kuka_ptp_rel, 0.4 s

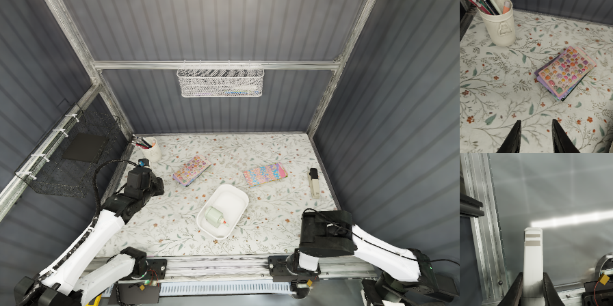R joints -110 76 56 -66 25 78, -140 -494 119, -41 7 -91, 14 99 1, 21. L joints -19 55 45 -32 -15 -20, 294 253 184, 76 1 -65, 10 -99 10, 29. Camera -126 -47 876, 64 -1 -77, -2 -100 0

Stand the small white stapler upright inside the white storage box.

R: PTP_REL {A1 9.38, A2 -9.62, A3 -4.89, A4 -1.61, A5 -0.79, A6 -6.83}
R: GRIP(6.3)
L: GRIP(30.1)
